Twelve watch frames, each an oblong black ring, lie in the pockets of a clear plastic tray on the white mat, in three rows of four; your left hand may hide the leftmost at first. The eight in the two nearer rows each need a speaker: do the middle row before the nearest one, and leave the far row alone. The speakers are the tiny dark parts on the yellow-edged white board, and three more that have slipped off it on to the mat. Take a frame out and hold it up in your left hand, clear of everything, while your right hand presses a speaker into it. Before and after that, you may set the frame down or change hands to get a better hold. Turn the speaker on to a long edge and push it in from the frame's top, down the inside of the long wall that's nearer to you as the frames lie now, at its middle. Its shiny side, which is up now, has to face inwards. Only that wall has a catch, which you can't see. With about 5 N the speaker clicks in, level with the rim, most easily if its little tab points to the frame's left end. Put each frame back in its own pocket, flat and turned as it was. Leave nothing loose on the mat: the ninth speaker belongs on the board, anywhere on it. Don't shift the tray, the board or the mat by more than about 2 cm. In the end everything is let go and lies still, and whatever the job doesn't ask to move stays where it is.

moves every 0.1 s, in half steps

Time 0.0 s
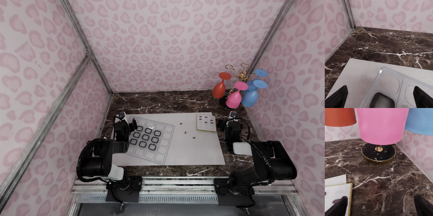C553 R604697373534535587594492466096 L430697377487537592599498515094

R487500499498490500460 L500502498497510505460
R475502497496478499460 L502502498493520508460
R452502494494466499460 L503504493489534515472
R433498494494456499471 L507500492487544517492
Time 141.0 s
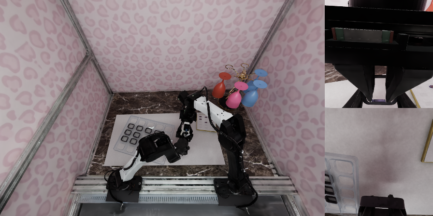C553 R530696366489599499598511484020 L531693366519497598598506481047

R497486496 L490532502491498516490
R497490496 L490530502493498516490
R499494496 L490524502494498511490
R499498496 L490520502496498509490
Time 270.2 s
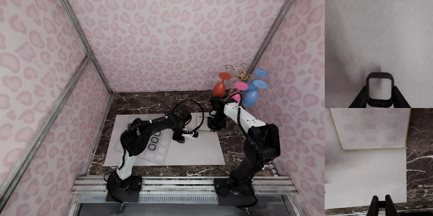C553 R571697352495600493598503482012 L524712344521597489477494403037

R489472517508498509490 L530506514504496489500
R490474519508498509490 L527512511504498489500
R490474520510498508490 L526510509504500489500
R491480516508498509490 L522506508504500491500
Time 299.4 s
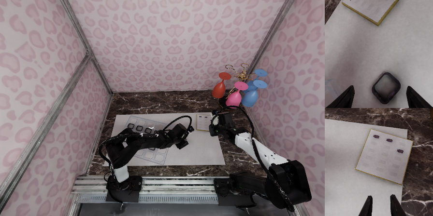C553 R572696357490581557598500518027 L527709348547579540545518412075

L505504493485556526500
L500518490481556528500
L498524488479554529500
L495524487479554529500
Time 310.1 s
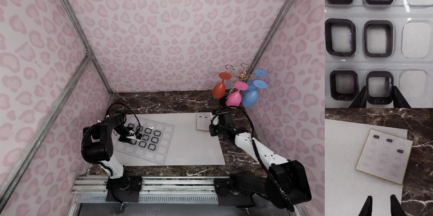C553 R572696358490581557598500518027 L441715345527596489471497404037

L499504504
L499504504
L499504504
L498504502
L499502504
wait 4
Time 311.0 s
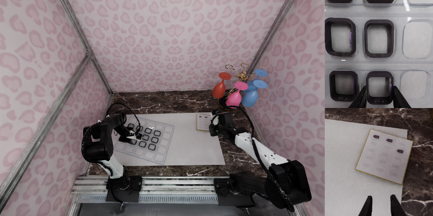C553 R572696358490581557598500518027 L441715345527596489471497404037

hold
hold
hold
L498500500498500500514
L498500500500500500511
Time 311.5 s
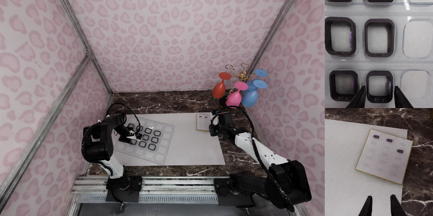C553 R572696358490581557598500518027 L441716345527596489471497404045

L498498500500500500506
hold
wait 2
R505506515508506500500 L501484504504500499500
R510510529516512501500 L499470506506500501500
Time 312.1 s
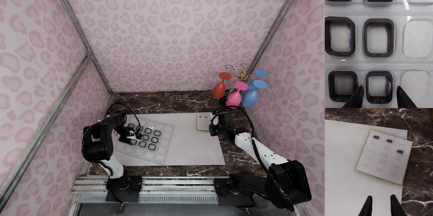C553 R572696359490580559599500517027 L441716345527596489471497404048

R519518549527518501500 L523450501506500499500
R525530562531522500500 L544434495507500496500
R524524558527520501500 L547440492505500495500
R529514570531522502500 L564464483500500492500
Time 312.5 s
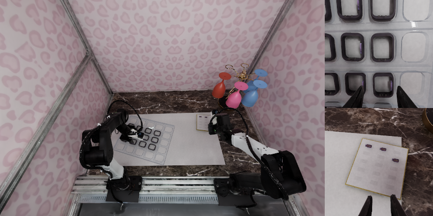C553 R574701366495575566599498510027 L445709345526596492469501405048

R531508577535522501500 L575488478498498488500
R532512577535522501500 L583500476498498488500
R534520573535524501500 L563516481499496488500
R531514569535524503500 L538524494503494487500
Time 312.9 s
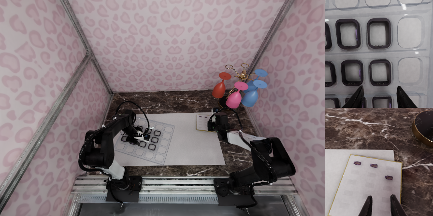C553 R577706377502566575600496501027 L455710341528595488467498406048

R530508563535522503500 L519528504506492489500
R524498544529518502500 L514520507506494491500
R521498530527516502500 L512512508504496491500
R517504521525516503500 L510506508502496491500
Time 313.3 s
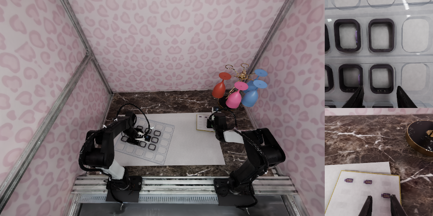C553 R580708384507557582600497494027 L456713342530595491468501405048

R515516515521514502500 L509504504500498492500
R514520509517514503500 L508504500499498494500
R511510506515512503500 L508502500499498494500
R511506502513510501500 L506502501
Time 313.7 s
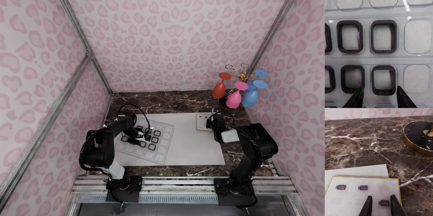C553 R581711386511552585599498489027 L457713342532594491468502405048

R510508498511506502500 L504502499
R509516494506506501500 L502502498
R507520492
R506514491
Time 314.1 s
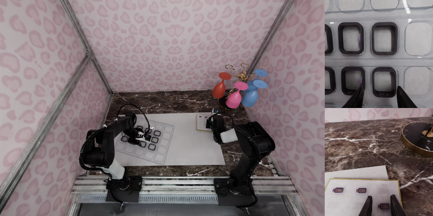C553 R582712387512550586599498488027 L458713342533594491469502405048

R506510491
R506508491
R506508491
R506510489
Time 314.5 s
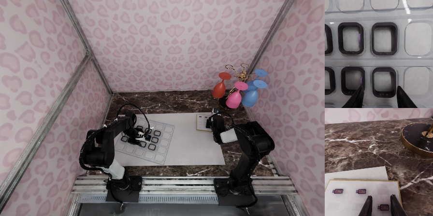C553 R582712387512549586599498487027 L458713342533594491469502405048

R506510489
R506510491
R503506495
hold
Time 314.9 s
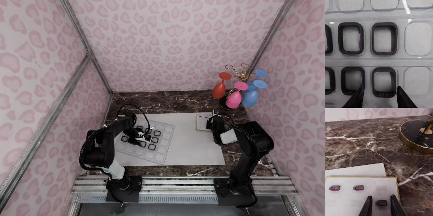C553 R582713386513549586599499486027 L458713342533594491469502405048

hold
hold
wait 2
R500508498 L499504496
R502514498 L501508494496500501500
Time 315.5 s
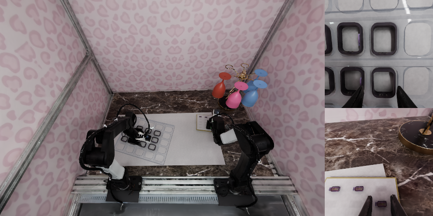C553 R583714386513549586599499485027 L458713341533594491469501405048

R502514498 L501508494
R500514500 L500510498494500501500
R500508502 L501514496494500501500
R501508504 L501516494492500502500
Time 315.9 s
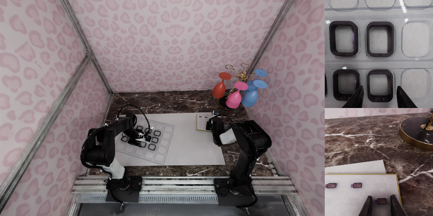C553 R583716386513549586599499486027 L457715340533594487469498405048

R500506502 L500510498
R500504500 L500504500
R500506498
R500504498
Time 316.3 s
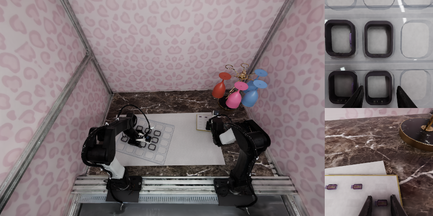C553 R582716386513548587599499486027 L457716340533593486470496405048

R500504500
R502504500
R502506500
R500504498
R498504498
R498504498
R500504498
R500504498
R500504498
R500504498
R500504498498500500485 L500500502500500500460
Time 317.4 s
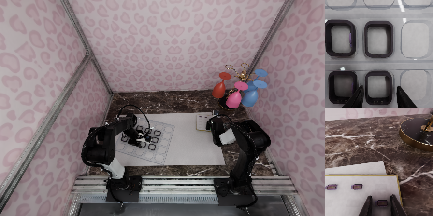C553 R582716386513548587599499486025 L458716340533593486470497405042

R500504498498500500485 L500500502500500500460
R500504498498500500489 L500500498498500500464
R500504498 L498500498500500500464
R500504498 L500500498500500500464
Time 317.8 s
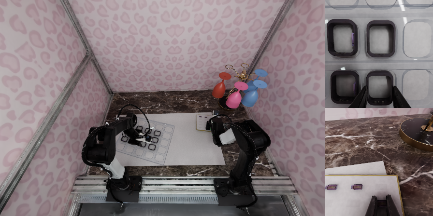C553 R582716386513548587599499486015 L458716341533593486470497405037

hold
R502486500498500500485 L500494498
R500468498498500500485 L498488500504500499490
R500452498498500500488 L498478502506500501490
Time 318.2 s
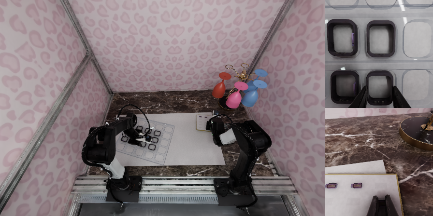C553 R583716385513550585599498486012 L458716341533593486470497405037

R498438502500500500488 L501468506508502500490
R498428509496500503488 L501452506508502500490
R497426515487500507490 L502438508510500498490
R496422509476500511490 L528428508508500498490
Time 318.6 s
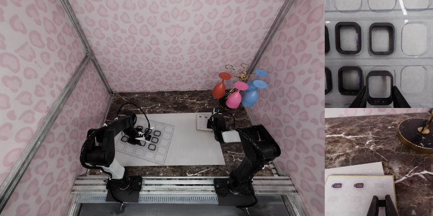C553 R582709385513556582599497486012 L457711341532594488470498405037

R491424496466498513490 L554428505
R490444473462500512490 L580444504502498498490
R489466457460500513490 L588464502500494498490
R489482449459500511490 L586478502500490498490
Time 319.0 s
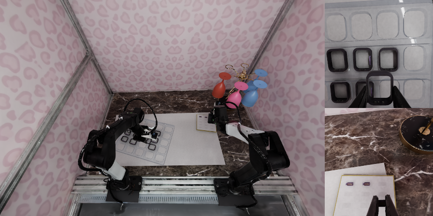C553 R581701383510570571599499486012 L469705341531594488467499406037

R485482448462500512490 L588484508500488498490
R482472455468500513490 L591490516502486498490
R481462457472500512490 L593492523505486497490
R481460459474502512490 L593492525505488497490
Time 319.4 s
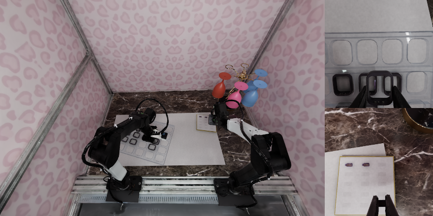C553 R580702376508584554599500486012 L483705340530594485469495405037

R479462457474500512490 L596492527507488494490
R477462458474500514490 L596492529507488494490
R474466456474500514490 L598492527507488494490
R474466456472500512490 L599490526507490494490
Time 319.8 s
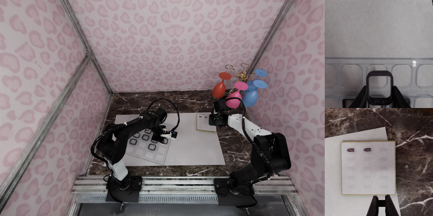C553 R578699369504591540599502485012 L497706341530594486471495404037

R474470456472500512490 L599488526507490494490
R474474456470500512490 L599490524507490494490
R476482454468500511490 L599492524507490492490
R474486452468500511490 L599492522505490493490
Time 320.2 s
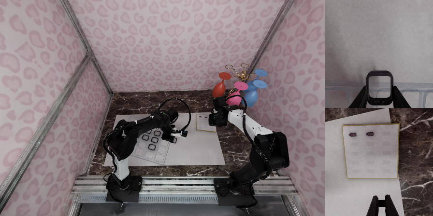C553 R575697363500597525599504485012 L511707343530595487473495404037

R474484452466500511490 L595500523505492493490
R476482454466500513490 L586504521505492495490
R478480462470500512490 L573506517505492495490
R483482469477500509490 L550502516505494495490
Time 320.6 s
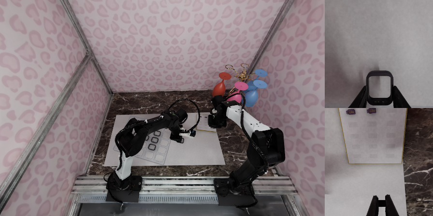C553 R573696358496600509599505484012 L522710344529595486476493403037

R486484474481500508490 L534506515507494492507
R488484480483500508490 L526510517507496492500
R487484486485500507490 L524514515507498492500
R490484490487500507490 L521520512507498492500
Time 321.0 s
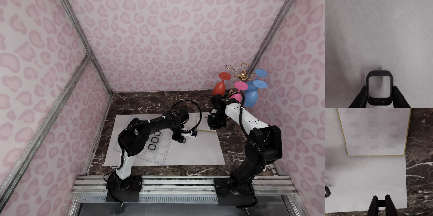C553 R572696355494600500598506484012 L524712345529595487478494403037

R492484489489500506490 L518518508505498493500
R492484493495500505490 L516516507505500493500
R493484497 L516516507505500495500
R494484501 L513518505505500495500
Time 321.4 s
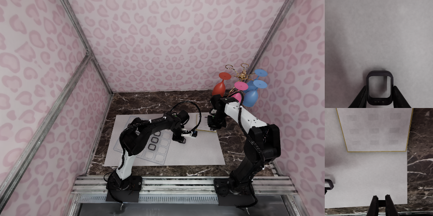C553 R571696353493600496598506483012 L525715345530595488479494402037

R495486503 L513516505505500495500
R493484504 L511510506505502495500
R495488503 L514506507505502495500
R496490503 L511502506505502495500
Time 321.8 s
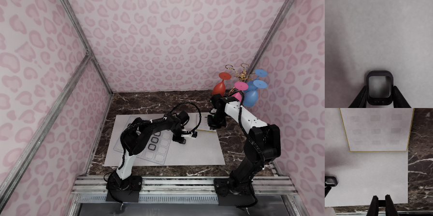C553 R570695354492600496598507483012 L525716345530595488479494402037

R498494500 L511502506505502495500
R498496500 L511500506505502495500
L511500504505502495500
L509500502
